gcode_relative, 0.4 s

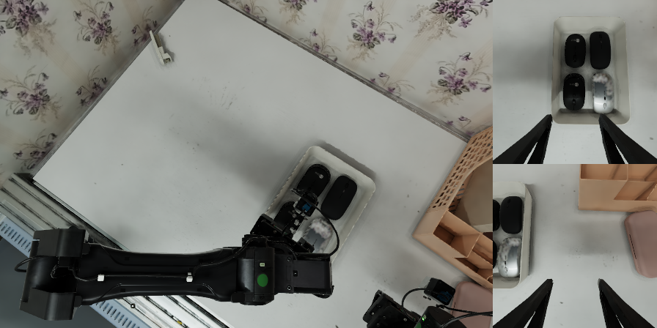R 284 -270 115, 49 0 -87, -1 -100 0, 63. L 285 -16 117, 50 0 -87, 0 -100 0, 65. Camera 201 23 809, 22 15 -96, 55 -83 0

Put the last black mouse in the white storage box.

M2
